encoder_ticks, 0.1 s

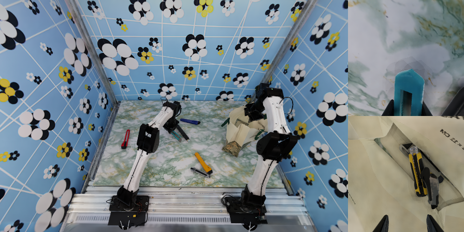R joints -10 120 131 -89 -1 66, 428 -380 207, 20 -3 -98, -95 -24 -19, 42. L joints -25 147 138 -81 0 -72, 445 96 30, -1 0 -100, 73 -68 -1, 27. Camera -120 71 885, 64 0 -77, 1 -100 0
1934,3419,3538,1039,2041,2799,42,1764,3724,3615,1130,2051,1228,27

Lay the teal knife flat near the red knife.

1952,3323,3591,1003,2038,2788,41,1860,3541,3456,1153,2071,1527,12
